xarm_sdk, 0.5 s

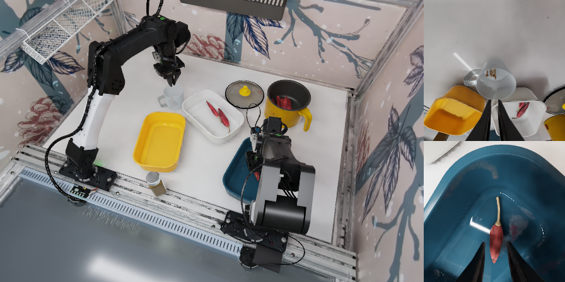R 219 -254 36, 24 13 -96, 47 -88 -1, 36. L 422 156 123, -3 0 -100, 80 -60 -2, 12. Camera -252 -246 842, 53 18 -83, 33 -94 0
right.set_servo_cartesian([218.7, -253.9, 36.0, -179.5, -15.7, 27.7])
right.set_gripper_position(326)
left.set_servo_cartesian([422.2, 156.1, 123.1, -178.8, 0.9, 52.9])
left.set_gripper_position(104)

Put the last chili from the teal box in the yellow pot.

right.set_servo_cartesian([222.5, -253.1, 16.9, -180.0, -16.6, 27.8])
right.set_gripper_position(332)
left.set_servo_cartesian([422.5, 156.0, 123.1, -178.9, 0.8, 52.9])
left.set_gripper_position(99)
